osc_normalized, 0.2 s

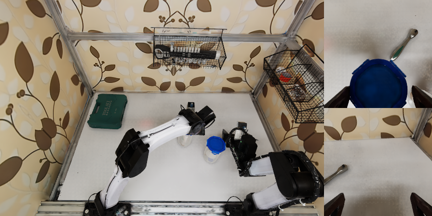R 363 -305 93, 94 -7 -34, -8 -100 -1, 95. L 350 -58 154, 54 -1 -84, -4 -100 -1, 93. Camera -134 67 885, 64 1 -77, 1 -100 0

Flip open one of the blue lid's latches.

[0.000, 0.000, 0.000, 0.000, 0.000, 0.000, -1.00, 0.004, 0.005, 0.001, 0.008, 0.002, -0.001, -0.69]
